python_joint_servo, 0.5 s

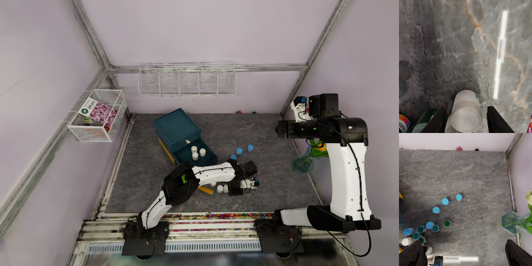R joints 2 78 115 -87 2 0, 287 -301 390, 64 0 -77, 0 -100 0, 89. L joints -67 126 100 -54 3 23, 171 -126 39, 0 -17 -98, -100 1 0, 47. Camera -126 70 891, 62 -2 -78, -2 -100 1
right.servo_j([0.032, 1.366, 2.002, -1.512, 0.036, -0.008])
right.gripper.move(0.089)
left.servo_j([-1.170, 2.207, 1.738, -0.934, 0.047, 0.397])
left.gripper.move(0.047)

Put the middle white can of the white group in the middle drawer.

left.servo_j([-1.168, 2.209, 1.714, -0.917, 0.043, 0.398])
left.gripper.move(0.046)
